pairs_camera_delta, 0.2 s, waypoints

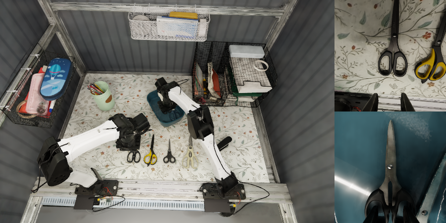R -3 -12 1124, -6 41 91, 89 -38 23, 31. L -176 177 893, -6 50 86, 100 6 3, 28. Camera 963, 0 -53 -85

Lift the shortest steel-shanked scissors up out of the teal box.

R: position x=+0 y=-1 z=+5 rotation rx=+0.9 ry=+0.2 rz=+0.7 grip=-6 | L: position x=+1 y=+2 z=+0 rotation rx=-0.2 ry=+0.0 rz=-0.1 grip=-1
